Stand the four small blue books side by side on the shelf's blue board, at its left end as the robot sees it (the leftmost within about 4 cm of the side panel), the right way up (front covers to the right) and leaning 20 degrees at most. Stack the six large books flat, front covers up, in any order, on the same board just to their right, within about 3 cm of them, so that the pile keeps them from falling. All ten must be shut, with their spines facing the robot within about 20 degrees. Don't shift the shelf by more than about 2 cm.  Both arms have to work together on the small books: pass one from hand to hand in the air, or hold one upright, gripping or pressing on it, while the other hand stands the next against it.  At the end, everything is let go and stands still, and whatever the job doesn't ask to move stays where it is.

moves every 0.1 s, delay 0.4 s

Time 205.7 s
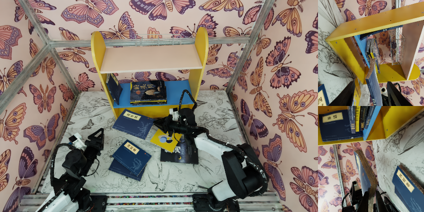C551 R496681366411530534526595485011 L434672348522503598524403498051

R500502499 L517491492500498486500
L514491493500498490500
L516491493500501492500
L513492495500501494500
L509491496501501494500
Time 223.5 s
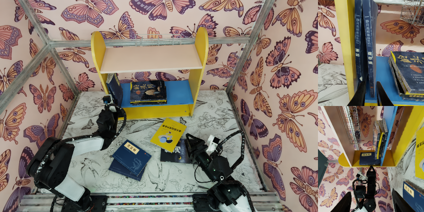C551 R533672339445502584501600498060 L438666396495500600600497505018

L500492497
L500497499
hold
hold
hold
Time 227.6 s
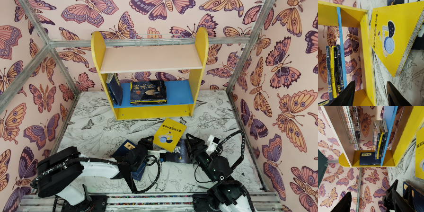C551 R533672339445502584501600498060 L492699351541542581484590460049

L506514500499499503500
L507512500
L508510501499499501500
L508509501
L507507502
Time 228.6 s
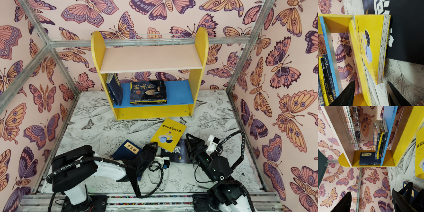C551 R533672339445502584501600498060 L495707348540547579476588459049

L503503503
L501503502
hold
hold
hold
hold
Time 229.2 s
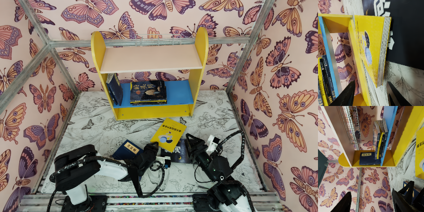C551 R533672339445502584501600498060 L497707349539547579477588459049

L501503502500501500500
L503506504
L504509506
L505510507
L505510507
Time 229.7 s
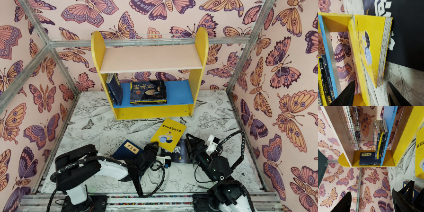C551 R533672339445502584501600498060 L497708349539547579477588459049

L503511508
L502507507
L500505504
L499506501499502503500
L499506499498503503500
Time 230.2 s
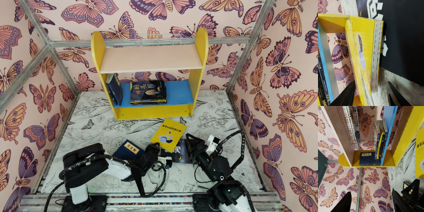C551 R533672339445502584501600498060 L498712350539547579478588459049

L501507503498503504500
L502507506498503504500
L502507510499503504500
L502507511499502504500
L502507511499502504500
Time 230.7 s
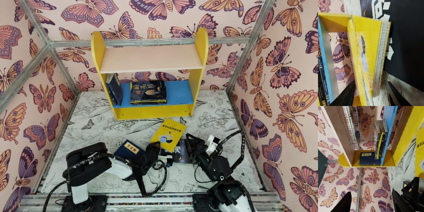C551 R533672339445502584501600498060 L499712352540545580480589459049

L503506511499503504500
L502505511499502504500
L501505512499502504500
L500506508499502504500
L499505505499502503500
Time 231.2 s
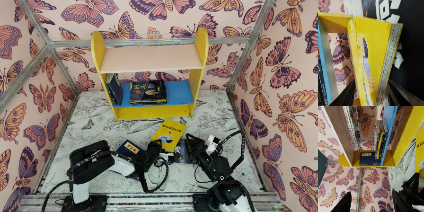C551 R533672339445502584501600498060 L501712356540545580480589459049

L499504502499502503500
L499504501499502503500
L498504501499502503488
L498504501499502503488
L498503501499501502493
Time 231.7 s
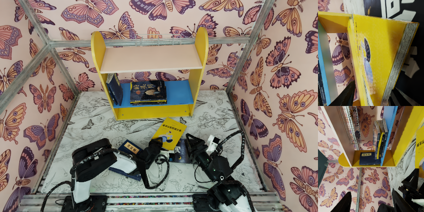C551 R533672339445502584501600498060 L502712359539545580480589459049

L499502501
hold
hold
L500499500500500500486
L500499500500500500486
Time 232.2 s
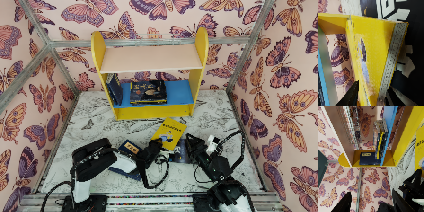C551 R533672339445502584501600498060 L502713359540547579477588459038

L500499501500500500493
hold
L500498501
hold
L500490502503500499493
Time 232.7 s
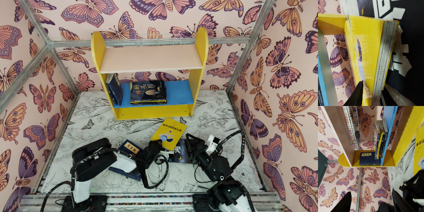C551 R533672339445502584501600498060 L502714358540548578476588458025

L500481504506499498493
L500475505508499496489
L500468505510499494491
L500463506510498492489
L498463507510497491491
L496472506507496493484
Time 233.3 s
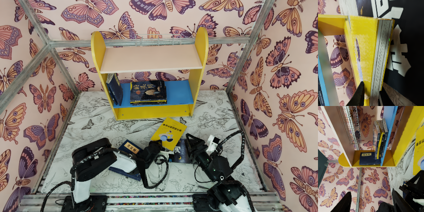C551 R533672339445502584501600498060 L502714359540548578474588459020

L493485504504496496486
L491494501501497499488
L491495501501497499488
L491495501501497499488
L491495501501497499490
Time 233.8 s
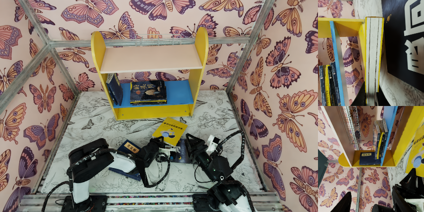C551 R533672339445502584501600498060 L505704360544537582481593468012

L491495501501497499490
L492496501501497499490
L495497501
L497500501
L498500501
hold
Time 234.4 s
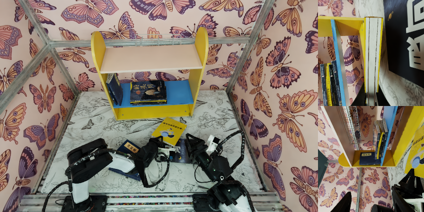C551 R533672339445502584501600498060 L503703360543537582481593469012

L505487494502506499490
L510475487504513498490
L511475487504513498490
L513466480507519495490
L511461473508524493490
L510466474508522494490
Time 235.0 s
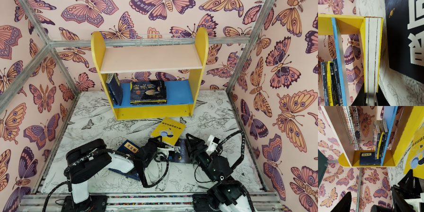C551 R533672339445502584501600498060 L501703359542537583480593469012

L510457475510526491490
L510450474511529488490
L510456477510526489490
R506496503502504502500 L511457481510523489490
R512492506503508503500 L512459484510522489490
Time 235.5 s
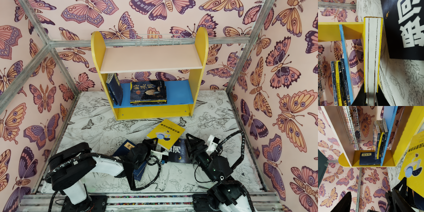C551 R533672339445502584501600498060 L497697353554535576476594474012

R518488508505512504500 L505461484510522490490
R522485510506514505500 L502458484510521490490
R503491508505509505493 L499452485512523489490
R483497505503503504493 L496449485513524488490
R473504504501498503500 L497456485512523490490
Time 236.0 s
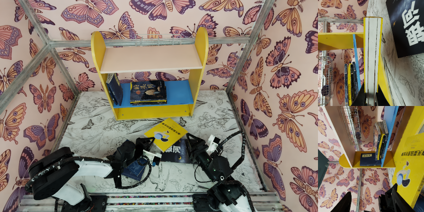C551 R534671340449501586500600499060 L492689350568528568479596481012

R471510505500499502500 L495459485514524491490
R473509507502501504500 L493460486515526491490
R481504504503502504500 L498467485514523493490
R487501504503503504500 L498474492513518494490
R493497503504504505500 L497481499512513496490
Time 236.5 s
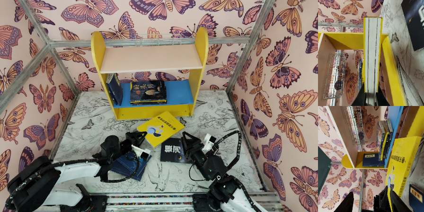C551 R527671342449499586499600500054 L483677352578515561488599491012

R490497502504503505500 L493487506510509497490
R488503503502502503500 L489493513509505498490
R492504502 L497493507508506499490
R492503501501501501500 L506489498509509499490
R492502499501500501500 L512485492509510499490
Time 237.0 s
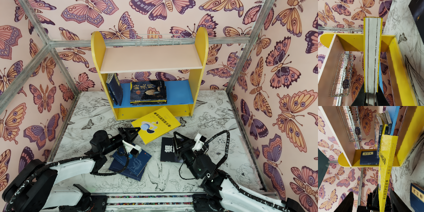C551 R518673343447498585497600501054 L474673357581508558493600496012

R490506500 L514484490509511498490
R490505500500499499500 L513486491508510499490
R492502500 L513486492508510499490
R493499500501500500500 L513486492508510499490
R493498500 L512487493507509499490
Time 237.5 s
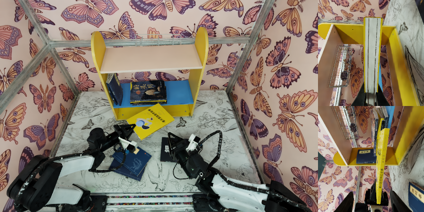C551 R512678344447501585500600498054 L470675360579508560493600496012

R493498500501500500500 L510489495506507499490
R493498500 L507490497504504499490
R495498500 L503493499503502499490
R497497500 L501497500
R500495500
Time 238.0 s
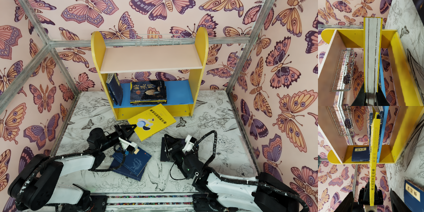C551 R509681344445504584502600497054 L471673359583505555493600501012

R500494500 L500502501
R500495500 L500502501
R500496500 L500502501
R500498500 L500502501
L500502501
